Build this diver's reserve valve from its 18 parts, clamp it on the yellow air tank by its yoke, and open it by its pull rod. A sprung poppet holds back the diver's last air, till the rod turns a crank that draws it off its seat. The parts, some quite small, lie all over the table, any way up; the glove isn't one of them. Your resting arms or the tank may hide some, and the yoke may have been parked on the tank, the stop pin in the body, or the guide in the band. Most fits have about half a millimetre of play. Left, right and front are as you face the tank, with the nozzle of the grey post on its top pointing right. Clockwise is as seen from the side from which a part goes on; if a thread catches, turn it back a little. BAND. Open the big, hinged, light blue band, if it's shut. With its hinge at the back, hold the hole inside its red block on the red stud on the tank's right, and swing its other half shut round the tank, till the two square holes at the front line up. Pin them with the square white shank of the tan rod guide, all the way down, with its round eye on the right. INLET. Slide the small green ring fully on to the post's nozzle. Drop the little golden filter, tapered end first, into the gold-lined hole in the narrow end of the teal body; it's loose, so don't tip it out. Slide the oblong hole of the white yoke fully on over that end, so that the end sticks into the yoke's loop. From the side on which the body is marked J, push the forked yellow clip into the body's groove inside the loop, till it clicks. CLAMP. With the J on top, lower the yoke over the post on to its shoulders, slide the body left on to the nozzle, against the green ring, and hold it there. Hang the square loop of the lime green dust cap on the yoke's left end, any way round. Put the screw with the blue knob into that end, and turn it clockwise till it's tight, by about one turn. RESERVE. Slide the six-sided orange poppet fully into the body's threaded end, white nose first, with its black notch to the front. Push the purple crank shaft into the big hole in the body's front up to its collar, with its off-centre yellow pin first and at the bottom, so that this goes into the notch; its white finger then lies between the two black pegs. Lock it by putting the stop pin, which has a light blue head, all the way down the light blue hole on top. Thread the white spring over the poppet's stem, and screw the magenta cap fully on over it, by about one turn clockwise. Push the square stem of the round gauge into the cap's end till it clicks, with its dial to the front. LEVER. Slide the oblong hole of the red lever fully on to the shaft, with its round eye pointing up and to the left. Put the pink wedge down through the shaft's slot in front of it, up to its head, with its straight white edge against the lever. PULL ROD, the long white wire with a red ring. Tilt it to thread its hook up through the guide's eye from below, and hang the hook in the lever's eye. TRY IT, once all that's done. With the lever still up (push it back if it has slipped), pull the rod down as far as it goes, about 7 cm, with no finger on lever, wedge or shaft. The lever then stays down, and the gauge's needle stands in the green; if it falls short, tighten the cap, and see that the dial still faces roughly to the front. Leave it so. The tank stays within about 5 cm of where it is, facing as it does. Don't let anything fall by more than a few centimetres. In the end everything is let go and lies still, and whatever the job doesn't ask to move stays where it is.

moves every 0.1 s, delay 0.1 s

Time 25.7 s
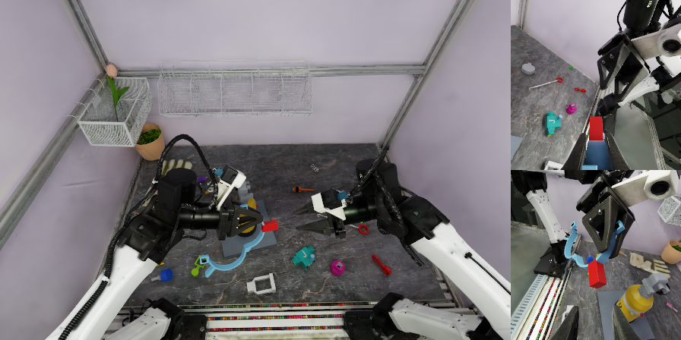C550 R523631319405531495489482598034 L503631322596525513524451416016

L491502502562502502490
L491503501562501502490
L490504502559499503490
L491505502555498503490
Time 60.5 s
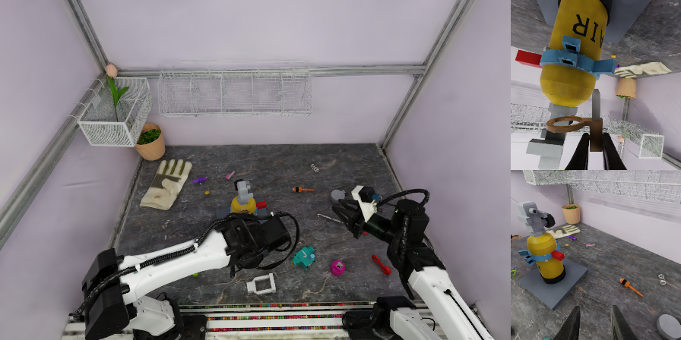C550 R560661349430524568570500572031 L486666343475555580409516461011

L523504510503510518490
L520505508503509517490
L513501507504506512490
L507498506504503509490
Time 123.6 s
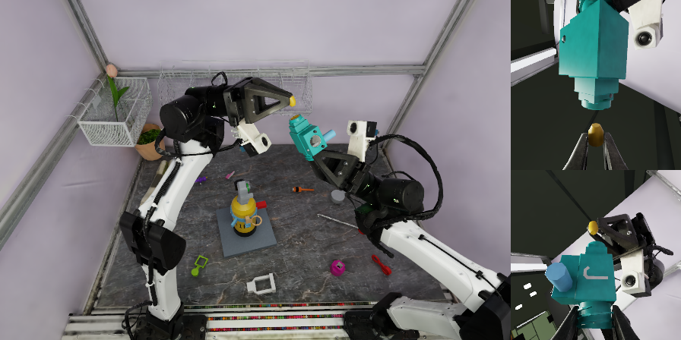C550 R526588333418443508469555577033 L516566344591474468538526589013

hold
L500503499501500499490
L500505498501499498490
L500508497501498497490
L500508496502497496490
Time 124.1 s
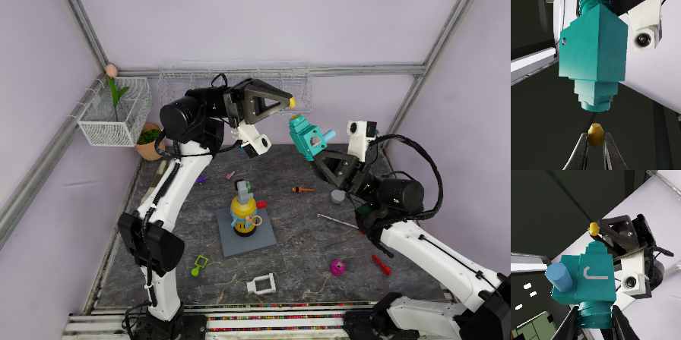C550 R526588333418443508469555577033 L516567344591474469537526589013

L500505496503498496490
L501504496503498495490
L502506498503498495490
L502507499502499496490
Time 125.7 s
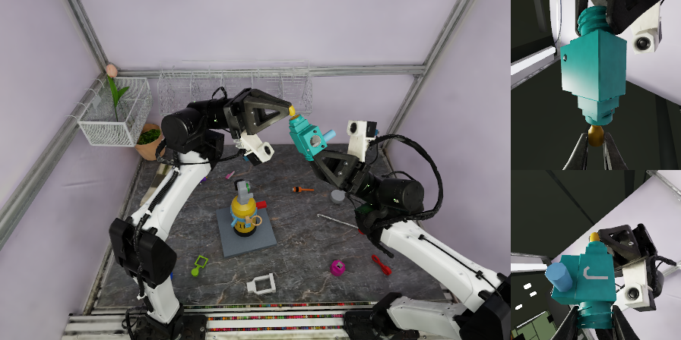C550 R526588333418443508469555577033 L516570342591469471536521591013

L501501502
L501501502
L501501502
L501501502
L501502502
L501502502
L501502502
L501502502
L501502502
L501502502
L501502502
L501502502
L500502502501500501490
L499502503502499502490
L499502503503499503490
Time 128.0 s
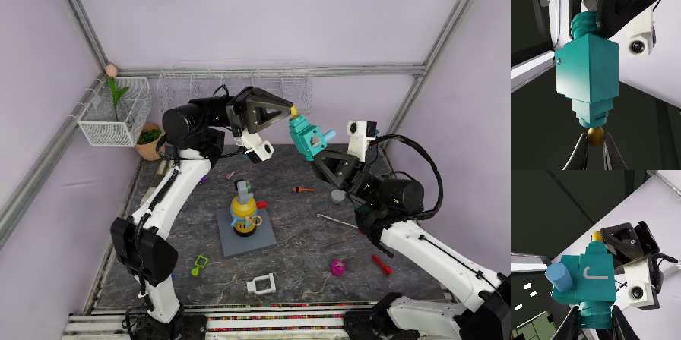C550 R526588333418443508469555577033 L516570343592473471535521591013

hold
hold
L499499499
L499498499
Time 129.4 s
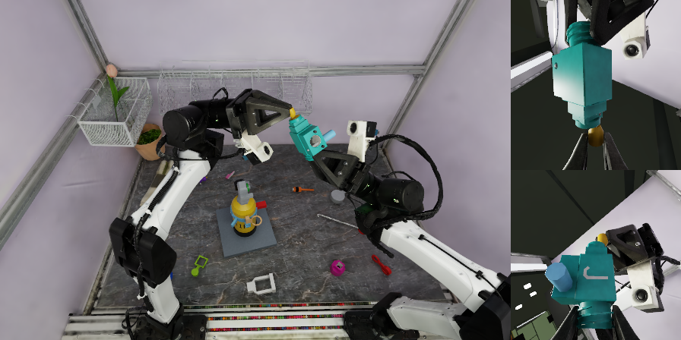C550 R526588333418443508469555577033 L516572344592472473534521592013

L503500490
L503500490
L504501491
L504501491
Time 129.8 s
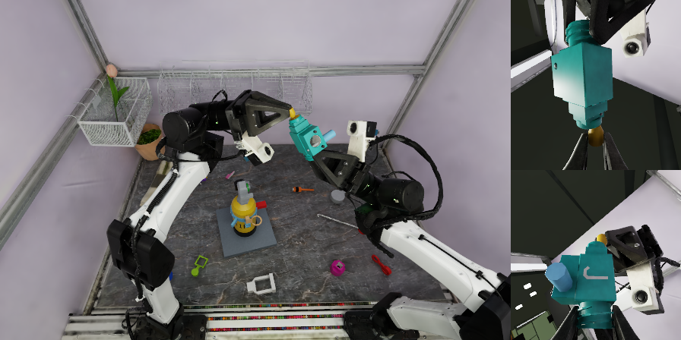C550 R526588333418443508469555577033 L516572344592471474533520592013

L504501491
L504501492
L503501492
L503502494
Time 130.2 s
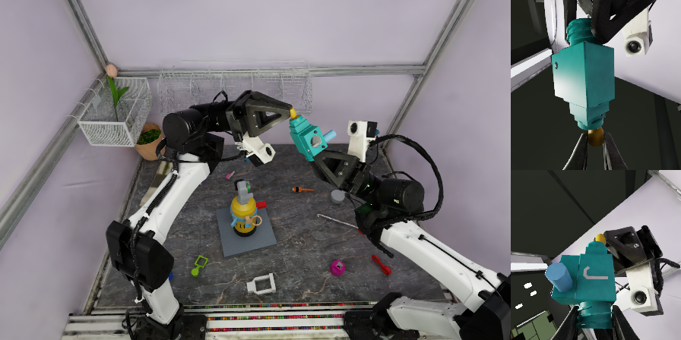C550 R526588332418443508469555578033 L517572342591470473534520592013

L501503498
L498501502
L498501502
L499501502
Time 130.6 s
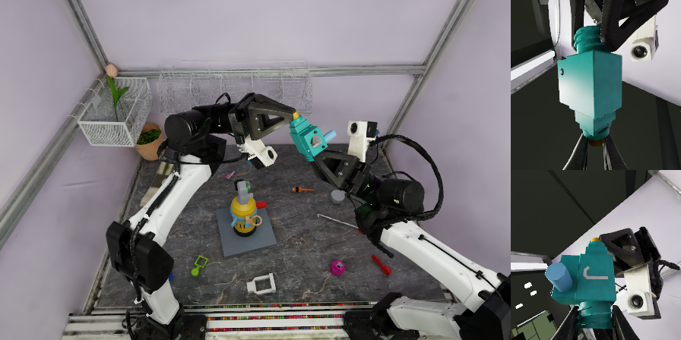C550 R526588332418443508469555578033 L517572341591470472535520592013

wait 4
L500501500500500500514
L500500500500500500514
L500500500500500500512
hold
hold
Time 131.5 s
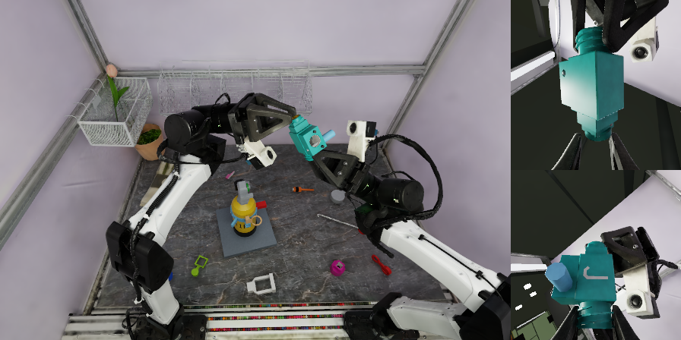C550 R526588333418443508469556577033 L517572341591471472535520592025

hold
L494501502
L489503504
L487504504
L487505505
L490505506
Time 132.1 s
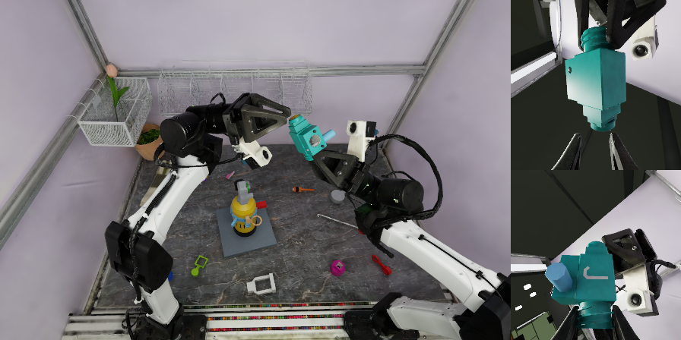C550 R526588333418443509470556577033 L514572341591471471535518592025

L491506508
L492506511497500500500
L493507513496500500500
L495506513496500500500
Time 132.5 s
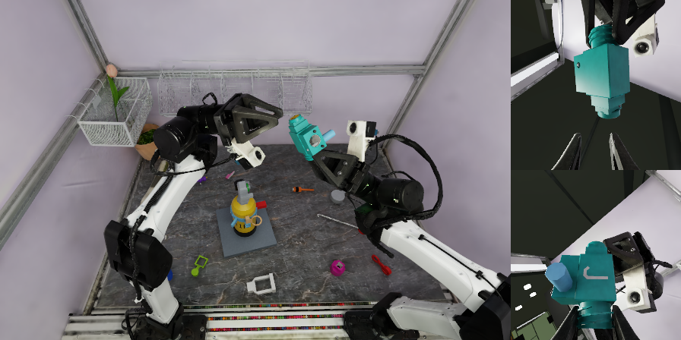C550 R526588333418443509470556577033 L511573340591471471535517592025

L498504510497500499500
L499503509497500499500
L500502509
L500502509497500500500
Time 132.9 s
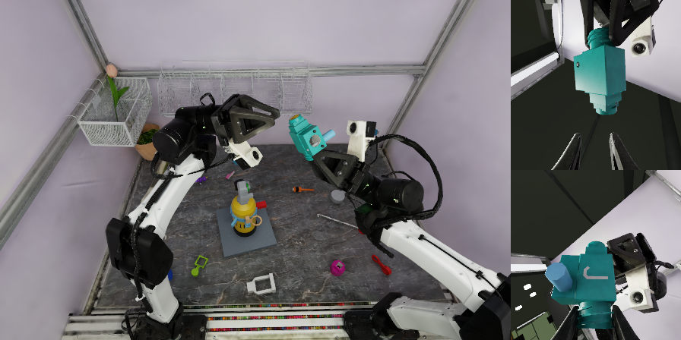C550 R526588333418443509470556577033 L510574341591471471535517592025

L501502510496499500500
L501502509497499500500
L500500506
L500500505
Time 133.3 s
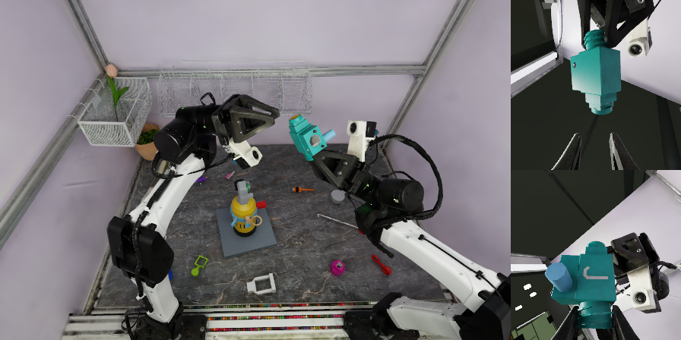C550 R526588333418443509470556577033 L510574342591471471535519592025

L500500504
L500498501
L500497499
L500497499
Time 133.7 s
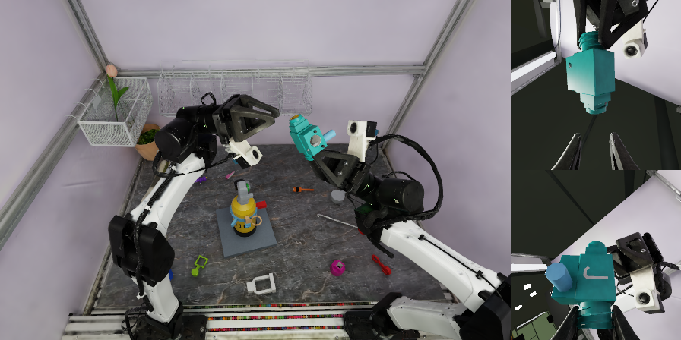C550 R526588333418443508469555577033 L510575344592471472534520592025

L499497499
L499497498
L499497498
L499498498
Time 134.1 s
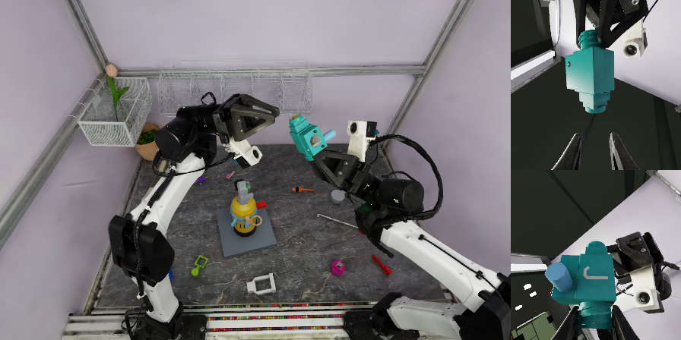C550 R526588333418443508469555577033 L510575344592471473534521592025

L500499498
hold
hold
hold
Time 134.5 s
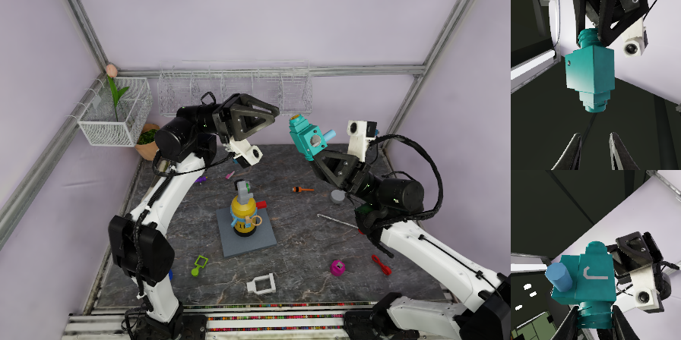C550 R526588333418443508469555577033 L510574344592471473534520592025

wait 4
L502496500488502501500
L503492502475503502500
L502491503465503503500
L501490501460503504500
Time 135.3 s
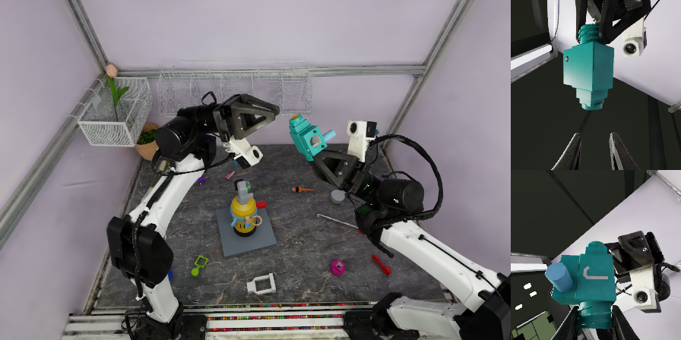C550 R526588333418443508469555577033 L510574345592468476534531589025

L500494500459503505500
L501498502459502505500
L502506505458502506500
L504512507458502506500
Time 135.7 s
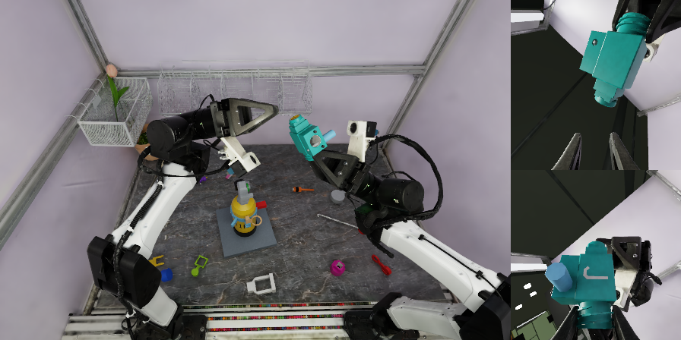C550 R526588333418443508469555577033 L510571344593465487534561571025

L505518507458502506500
L505521506458502506500
L505526505458501506540
L505529503458501507540
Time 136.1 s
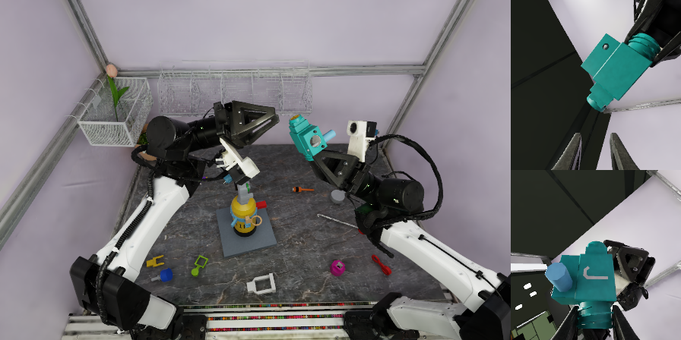C550 R526588333418443508469555577033 L510576345594467500530586541035

L505535501457500507532
L505541501456500507512
L503554499452498508506
L502563498448497509500
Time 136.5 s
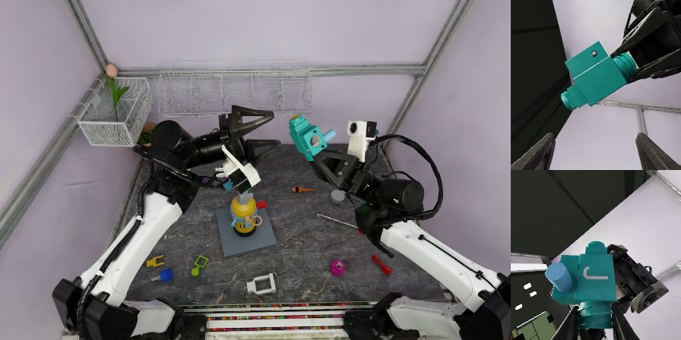C550 R526588333418443508469555577033 L511586345596476514523597503075

L501577493444495510500
L500586488442494511500
L500593483444493513500
L499593480446492513500
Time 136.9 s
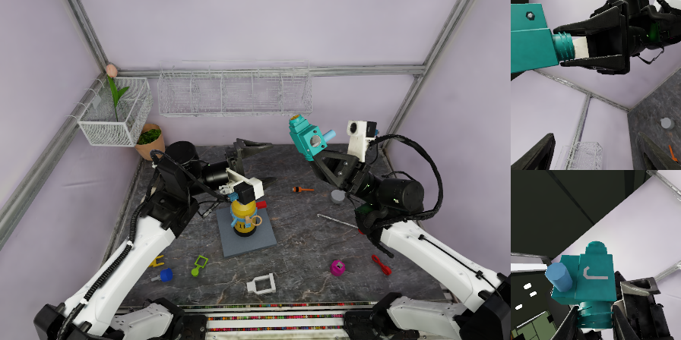C550 R526588333418443508469555577033 L511610342596499527514587453076

L498592477451491513500
L497590475455491514500
L498587472460491514500
L499583471463491514500
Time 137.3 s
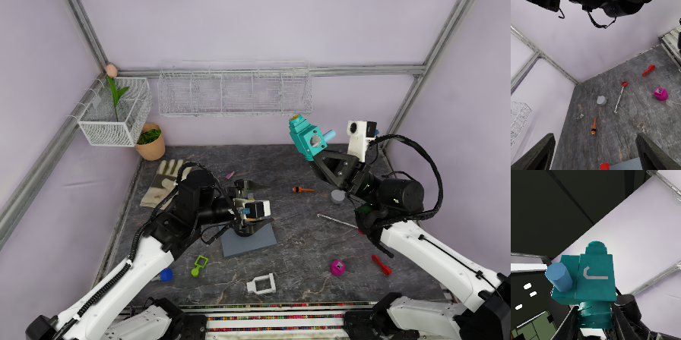C550 R526588333418443508469555577033 L510641335590530530509556417076

L499583469467491515500
L498581469469490516500
L495578468473490517500
L492576467476490517500
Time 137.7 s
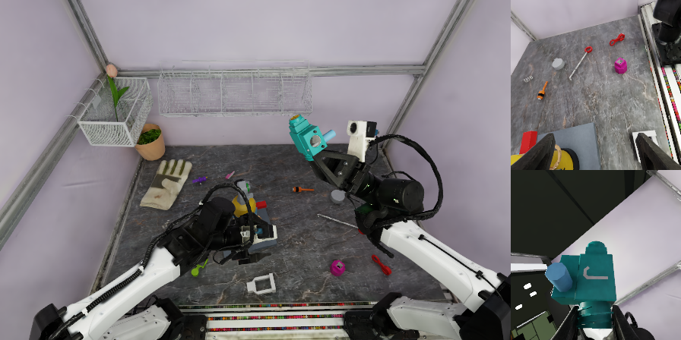C550 R526588333418443508469555577033 L509670323578558522508526404076

L491571470481490516500
L491566472484491514500
L494553478488493511500
L498543483491495507500
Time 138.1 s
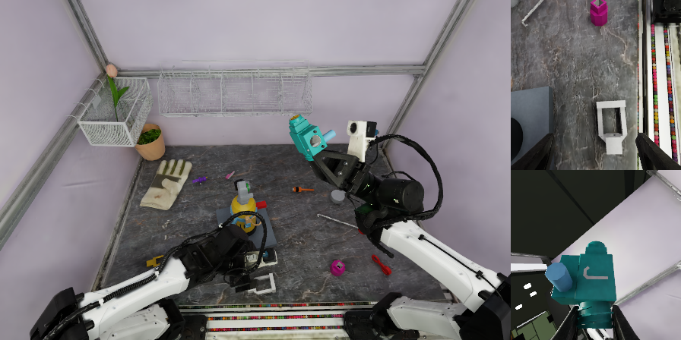C550 R526588333418443508469555577033 L503695312561578514512508401076

L504532489494496502500
L509526492496498499500
L512513497497499496500
L514502500499499494500
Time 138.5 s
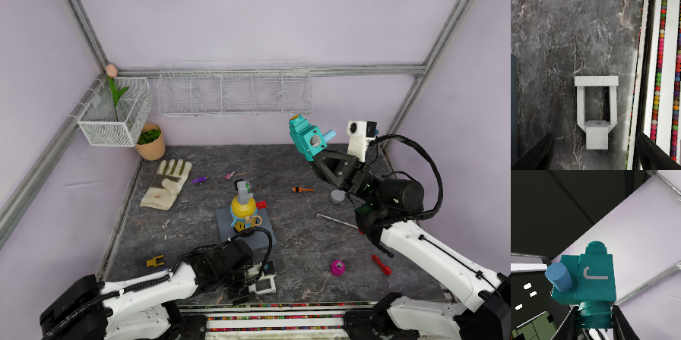C550 R526588333418443508469555577033 L500708307550586510515503401076

L515494502500500492500
L513494500500500493500
L512495499499501493500
L511496498499501494500
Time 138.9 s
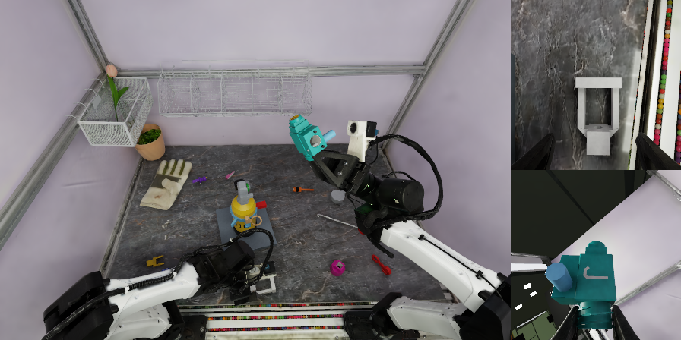C550 R526588333418443508469555577033 L501709307551585512517503402076

L510496498499501494500
L508497497498502496500
L505499497498502497500
L502500498
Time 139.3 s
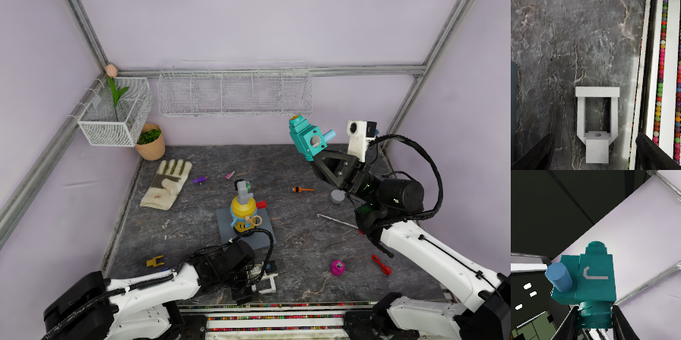C550 R526588333418443508469555577033 L503708307555583511517502401076

hold
hold
hold
hold
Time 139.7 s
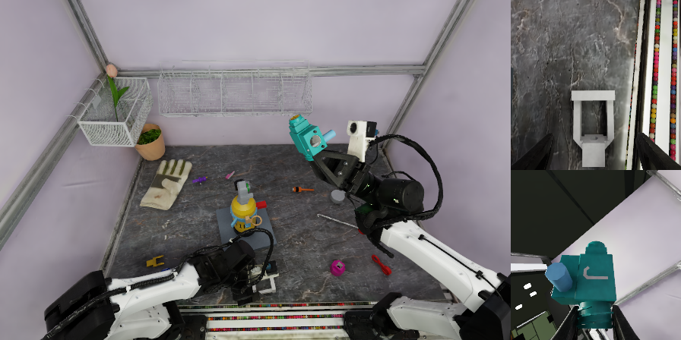C550 R526588333418443508469555577033 L504708307556582509516501401076

hold
L501507502
L504513503501499500500
L506518504
L508515505
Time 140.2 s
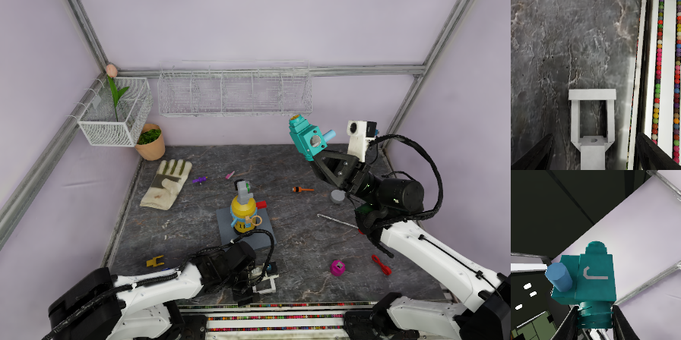C550 R526588333418443508469555577033 L503711306555583508516500401076

L509507507502499498500
L510503507503499497500
L508503506503499498500
L507505504
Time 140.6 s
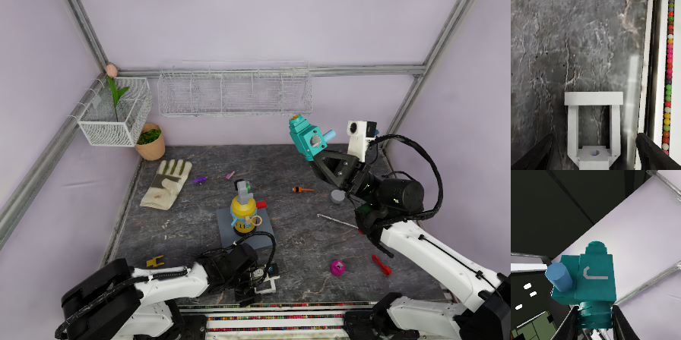C550 R526588333418443508469555577033 L505715307555583509516500401076

L506507503
L505507504
L505506505
L504503505
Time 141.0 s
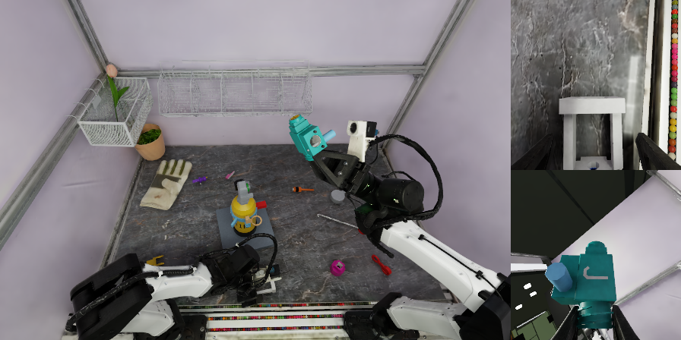C550 R526588333418443508469555577033 L506717307555583508515500401076

L503501504
L502499503
L501500503
L500500503
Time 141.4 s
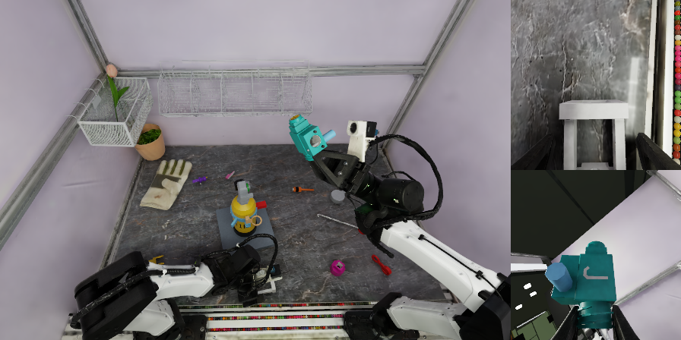C550 R526588333418443508469555577033 L507718308556582509515500401076

L500500503
L500500502
hold
hold
